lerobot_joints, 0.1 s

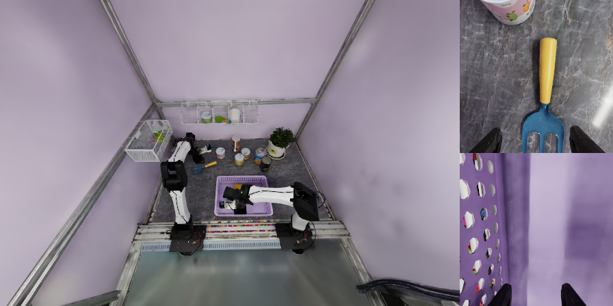R joints 70 102 70 -52 -3 -21, 111 13 49, 0 10 -100, 100 1 0, 46. L joints 1 121 106 -63 16 65, 459 267 103, 19 -28 -94, -91 -42 -6, 58. Camera -121 59 877, 63 -1 -77, -2 -100 -1
{"right_j1.pos": 69.5, "right_j2.pos": 102.5, "right_j3.pos": 69.6, "right_j4.pos": -52.4, "right_j5.pos": -2.5, "right_j6.pos": -21.2, "right_grip.pos": 52, "left_j1.pos": 0.9, "left_j2.pos": 121.3, "left_j3.pos": 106.4, "left_j4.pos": -63.5, "left_j5.pos": 16.2, "left_j6.pos": 65.0, "left_grip.pos": 66}

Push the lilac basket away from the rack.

{"right_j1.pos": 69.8, "right_j2.pos": 101.0, "right_j3.pos": 69.2, "right_j4.pos": -51.9, "right_j5.pos": -2.6, "right_j6.pos": -20.4, "right_grip.pos": 52, "left_j1.pos": 1.2, "left_j2.pos": 122.4, "left_j3.pos": 106.1, "left_j4.pos": -65.8, "left_j5.pos": 18.6, "left_j6.pos": 66.0, "left_grip.pos": 64}
